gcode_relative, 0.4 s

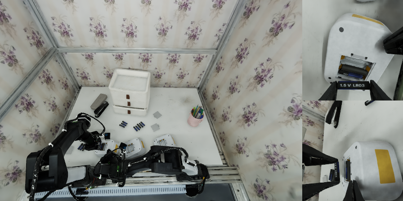R 138 196 65, 79 39 -47, -15 -63 -76, 0. L 181 262 63, -1 -30 -95, -100 -9 4, 44. Camera -145 -16 882, 64 -7 -77, -6 -100 3

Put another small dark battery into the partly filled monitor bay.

T2 G91 G1 X-0.1 Y-4.3 Z-7.2 A0.0 B-0.2 C-5.2 S33.5
